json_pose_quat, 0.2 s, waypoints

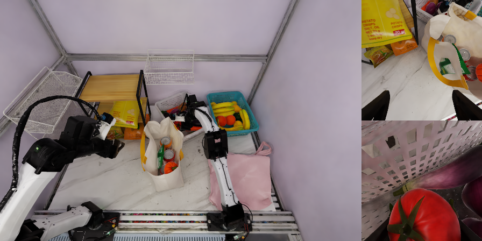R 533 -79 42, 14 49 -86, 98 8 20, 72. L 235 192 319, 61 -25 -75, -39 -92 -1, 79. Camera -108 -78 883, 63 0 -78, 0 -100 1
{"right": {"position": [0.533, -0.079, 0.042], "rotation": [0.116, -0.636, -0.725, -0.238], "gripper": 0.072}, "left": {"position": [0.235, 0.192, 0.319], "rotation": [0.066, 0.918, -0.187, 0.344], "gripper": 0.079}}

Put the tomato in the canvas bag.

{"right": {"position": [0.528, -0.080, 0.076], "rotation": [0.115, -0.636, -0.723, -0.242], "gripper": 0.067}, "left": {"position": [0.235, 0.192, 0.320], "rotation": [0.066, 0.917, -0.191, 0.343], "gripper": 0.080}}
